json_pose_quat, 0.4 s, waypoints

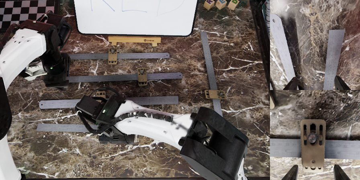R 173 23 31, 0 0 -100, -1 -100 0, 52. L 352 205 61, -9 -2 -100, 99 3 -9, 56. Camera 3 -14 839, 38 -2 -93, -1 -100 2
{"right": {"position": [0.173, 0.023, 0.031], "rotation": [0.001, 1.000, -0.006, -0.002], "gripper": 0.052}, "left": {"position": [0.352, 0.205, 0.061], "rotation": [0.027, -0.694, -0.718, 0.040], "gripper": 0.056}}

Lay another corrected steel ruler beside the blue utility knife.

{"right": {"position": [0.171, 0.026, 0.024], "rotation": [0.004, 1.000, -0.010, -0.005], "gripper": 0.054}, "left": {"position": [0.381, 0.192, 0.065], "rotation": [0.018, -0.696, -0.717, 0.039]}}
